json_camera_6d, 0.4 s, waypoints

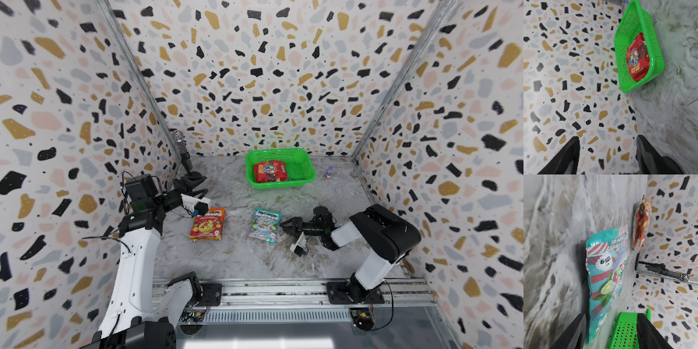R 102 245 767, -92 8 38, -34 -65 -68, 44. L -207 38 595, 64 -36 68, -7 85 53, 52. Camera 791, 2 -64 -77
{"right": {"position": [0.102, 0.245, 0.767], "rotation": [-0.196, 0.759, -0.621, -0.339, -0.647, -0.683], "gripper": 0.044}, "left": {"position": [-0.207, 0.038, 0.595], "rotation": [0.765, 0.387, -0.515, -0.074, 0.847, 0.526], "gripper": 0.052}}

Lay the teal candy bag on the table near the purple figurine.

{"right": {"position": [0.127, 0.212, 0.729], "rotation": [-0.333, 0.675, -0.658, -0.311, -0.738, -0.600], "gripper": 0.049}, "left": {"position": [-0.195, 0.053, 0.612], "rotation": [0.816, 0.099, -0.570, 0.062, 0.965, 0.255], "gripper": 0.053}}
